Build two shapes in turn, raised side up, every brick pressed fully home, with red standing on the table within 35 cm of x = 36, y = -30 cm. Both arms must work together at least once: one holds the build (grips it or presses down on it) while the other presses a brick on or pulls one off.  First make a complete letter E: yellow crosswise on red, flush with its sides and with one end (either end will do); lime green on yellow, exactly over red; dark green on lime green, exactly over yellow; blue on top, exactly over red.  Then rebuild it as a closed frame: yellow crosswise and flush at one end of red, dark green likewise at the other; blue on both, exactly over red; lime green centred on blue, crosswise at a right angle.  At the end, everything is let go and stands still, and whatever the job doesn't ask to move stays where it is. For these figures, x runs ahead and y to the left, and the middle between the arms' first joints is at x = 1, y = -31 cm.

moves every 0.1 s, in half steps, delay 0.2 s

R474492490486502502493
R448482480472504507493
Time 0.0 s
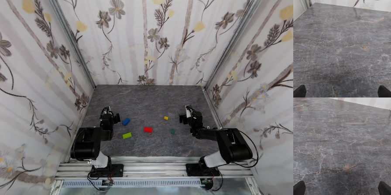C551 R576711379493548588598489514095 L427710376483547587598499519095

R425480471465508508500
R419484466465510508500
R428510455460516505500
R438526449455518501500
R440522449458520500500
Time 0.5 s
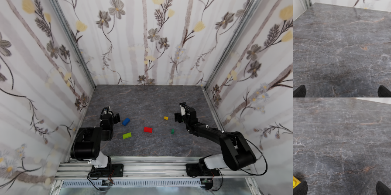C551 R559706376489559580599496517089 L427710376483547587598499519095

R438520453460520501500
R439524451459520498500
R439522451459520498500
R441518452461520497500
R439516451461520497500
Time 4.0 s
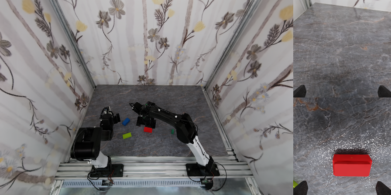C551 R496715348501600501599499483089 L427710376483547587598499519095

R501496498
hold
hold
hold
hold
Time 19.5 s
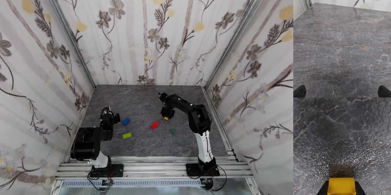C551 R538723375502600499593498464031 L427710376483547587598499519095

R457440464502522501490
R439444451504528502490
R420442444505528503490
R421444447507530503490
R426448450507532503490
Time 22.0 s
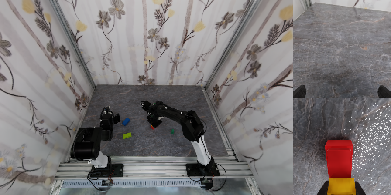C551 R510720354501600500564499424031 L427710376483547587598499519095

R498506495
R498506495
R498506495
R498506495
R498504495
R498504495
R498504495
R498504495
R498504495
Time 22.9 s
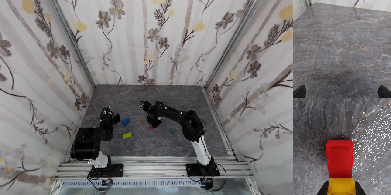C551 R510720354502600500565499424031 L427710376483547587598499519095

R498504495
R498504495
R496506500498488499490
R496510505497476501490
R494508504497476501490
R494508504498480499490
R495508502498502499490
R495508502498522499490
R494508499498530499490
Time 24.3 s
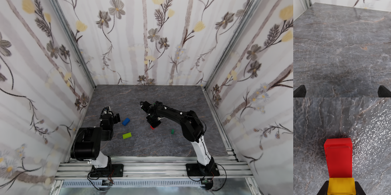C551 R509720354502600501559499420031 L427710376483547587598499519095

R490510493497464501490
R490510493497466501490
R496514494496490500490
R500516496496514500490
R502518496496524500490
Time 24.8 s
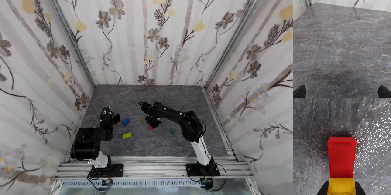C551 R508720353502600502569500428031 L427710376483547587598499519095

R504520497496528498490
R504514500496506498490
R506510501496482498490
R505502504496484498490
R506496507496494498490
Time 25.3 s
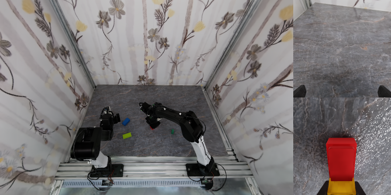C551 R508721353501600501564500423031 L427710376483547587598499519095

R506496507
R506496507
R506496507
R506496507
R506496507
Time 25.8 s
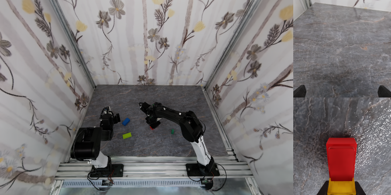C551 R508721353501600501566500425031 L427710376483547587598499519095

R506496505
R504498502
R504498502
R504498502
hold
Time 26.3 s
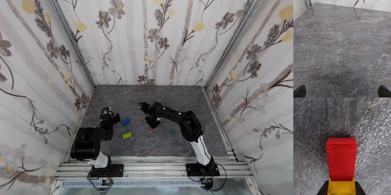C551 R508721353502600500566499425031 L427710376483547587598499519095

hold
hold
hold
hold
R499496502502500501530 L505480494484500497492
R500494500502500501530 L508462488469498492492
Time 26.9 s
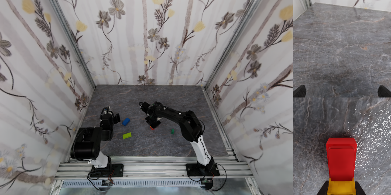C551 R508721353502600499566498425031 L427710376483547587598499519095

R500464500502500501520 L526456468459498489500
R500434500 L544474445453498487500
R499426502 L544524426448498489500
R501432498 L538550410441494490500
R508442493 L537542407441490490500
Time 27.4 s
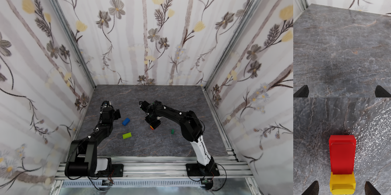C551 R507715354501600500566499425059 L434699374488559580599497516088

R509452491 L531518426455490492500
R517452492 L532504427459488494500
R528452491 L533506421454488494500
R528454491 L528504427461488495500
R550454488 L524502430462488495500
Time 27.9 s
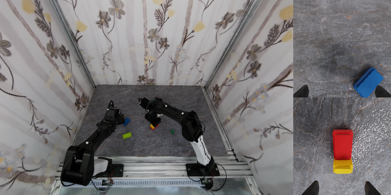C551 R509710353503600498566496425059 L443704361492580559598497518088

R571462481505502503500 L521506428462488495500
R588470478 L527502429462490495500
R560472491508500506500 L520500443470490497500
R555476497510498507500 L518504442469490496500
R559482497510498507500 L522508440464490496500
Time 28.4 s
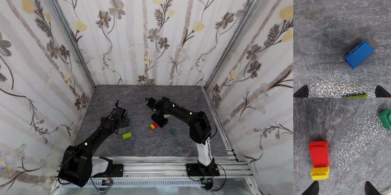C551 R523706349505600495564493424059 L451703352494590543598497521088

R577486488508498506500 L529506434461492495500
R556480493510498507500 L523502447469494496500
R556478498512498508500 L516502448466492497500
R560484495510496507500 L512504451464492496500
R576490485507496503500 L517504450460492496500
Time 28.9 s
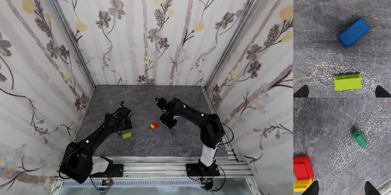C551 R536705348504600496563495423059 L456704344496596527597497523088

R557486492509496504500 L512504457468494498500
R556486493509496504500 L513506453461494497500
R556490493509496504500 L511510452456494495500
R549492490507496503500 L508508460460494496500
R540494495509496504500 L505522461470496499500
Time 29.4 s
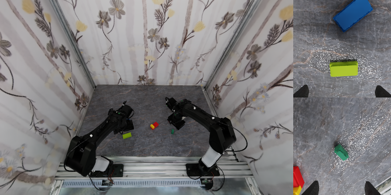C551 R549705344503600496564495423059 L460705341499600509597498525088

R528494498509496504500 L502528463482496500500
R522498495509496504500 L500532467486496502500
R513496500509498504500 L497530470488496503500
R508500502509498504500 L497526479490496502500
R503504504509498504500 L495526482492496503500
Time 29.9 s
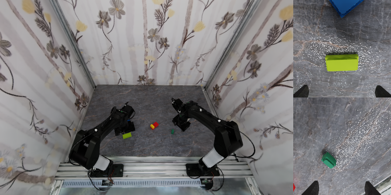C551 R556705343503600496564495423059 L461710337501600500596499526088

R502508501507498503500 L493528481492498503500
R501506503507500503500 L493528481491498505500
R500506504509500504500 L493526481491498505500
R501508503507500503500 L495524482491498505500
R502508501507500503500 L493524481491498505500
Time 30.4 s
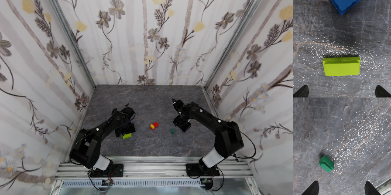C551 R557707343503600496565496424059 L462714337502600500596498526088

R501502503507500503500 L493518481491498505500
R500498504507500503500 L492512481491496505500
R498496504507500503500 L492508481491496505500
R498494504507500503500 L490508480491496505500
R499494502507500503500 L490508480491498505500
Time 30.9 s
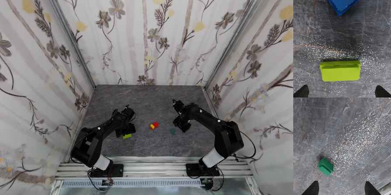C551 R557709343503600497565496424059 L462716338502600501596498527088

R499494502507500503500 L491508478491498505500
R499494502 L492506481491498505500
L492504483491498505500
L494502488494500504500
L497502492
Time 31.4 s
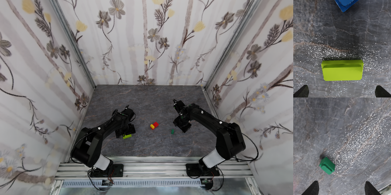C551 R557708343501600500565499424059 L461717336501600498596500528088

L499498497
hold
hold
hold
hold
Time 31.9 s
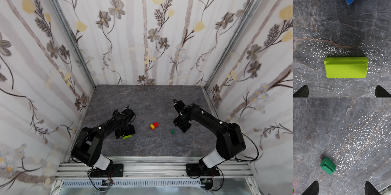C551 R557708343501600500565500424059 L461717335500600496596501527088

L502512510503498499500
L502522514
L502528519503496499500
L502530519
L504524520
L501520516
L501520512
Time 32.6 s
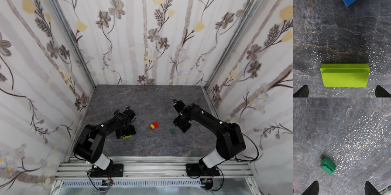C551 R557708343501600500565500424059 L462721336500600495596502528088

L500522509
L498524508
L500518509
L498510508
L499506511
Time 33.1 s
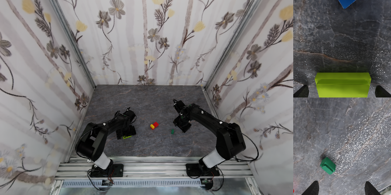C551 R557708343501600500565500424059 L462724336500600495596502528088

L498504508
L497504507
L497504505
L497504505
L498504504
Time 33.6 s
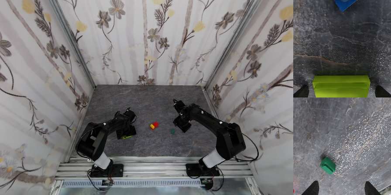C551 R557708343501600500565500424059 L462725337500600496596501528088

hold
hold
hold
hold
L498500499499498502464
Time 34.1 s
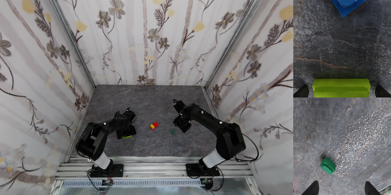C551 R557708343501600500565500424059 L462725337500600497596500529088

L498500499499498502464
L498500499500498500481
L500498500498500499490
L501498498498500499490
L501498498500500500490
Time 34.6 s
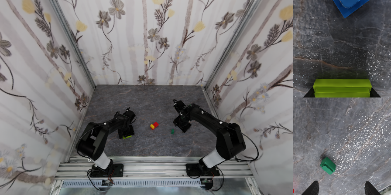C551 R557708343501600500565500424059 L462725337500600497596501529062

L501474498
L501448498
L500438500
L504434506
L504416502503494499490
L503396499501488498490
L527398508501484498490
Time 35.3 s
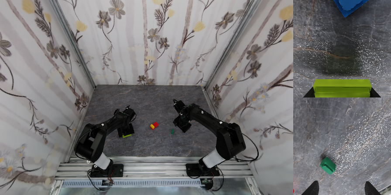C551 R557708343501600500565500424059 L462718338499600496595502530062

L549412512501484498490
L566434511498484499490
L576464512493484501490
L578482517493482501490
L581492521496482500490
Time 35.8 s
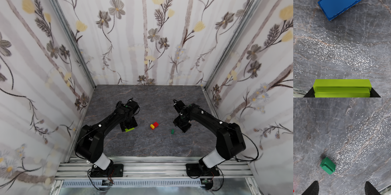C551 R557708343501600500565500424059 L471702343500600499592500538062

L561492516498486499490
L565490517499486497490
L571488523499484497490
L586490529499484497490
L571492518499488497490
